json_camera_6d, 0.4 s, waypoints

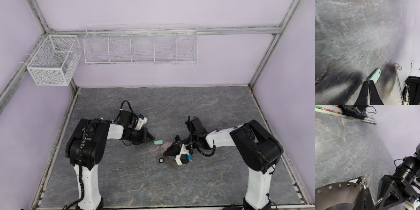R 40 225 853, -90 42 8, -42 -87 -25, 2. L -30 176 959, 77 29 57, 64 -37 -67, 1. Camera 871, 0 -64 -77
{"right": {"position": [0.040, 0.225, 0.853], "rotation": [0.039, 0.259, -0.965, -0.424, -0.870, -0.250], "gripper": 0.002}, "left": {"position": [-0.030, 0.176, 0.959], "rotation": [-0.018, -0.883, 0.470, 0.639, -0.371, -0.674], "gripper": 0.001}}

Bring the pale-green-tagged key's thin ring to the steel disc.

{"right": {"position": [0.040, 0.224, 0.853], "rotation": [0.033, 0.250, -0.968, -0.424, -0.873, -0.240], "gripper": 0.000}, "left": {"position": [-0.040, 0.157, 0.913], "rotation": [0.002, -0.781, 0.624, 0.728, -0.427, -0.537], "gripper": 0.000}}
